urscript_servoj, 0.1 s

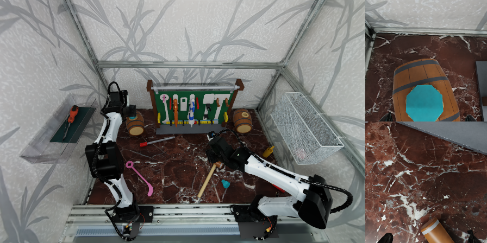R joints 45 74 55 -35 21 17, 276 -109 158, 63 14 -76, 34 -94 11, 65. L joints 10 107 96 -33 5 5, 518 379 218, 72 4 -69, 5 -100 0, 60. Camera -116 67 883, 64 -1 -77, -1 -100 1
servoj([0.7872, 1.2889, 0.9513, -0.6092, 0.3610, 0.2947]) # right
rq_move(76) # right
servoj([0.1832, 1.8601, 1.6825, -0.5740, 0.0894, 0.0830]) # left
rq_move(89) # left

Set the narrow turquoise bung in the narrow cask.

servoj([0.7764, 1.2358, 0.9998, -0.8727, 0.2548, 0.3151]) # right
rq_move(73) # right
servoj([0.1825, 1.8652, 1.6798, -0.5749, 0.0819, 0.0818]) # left
rq_move(87) # left
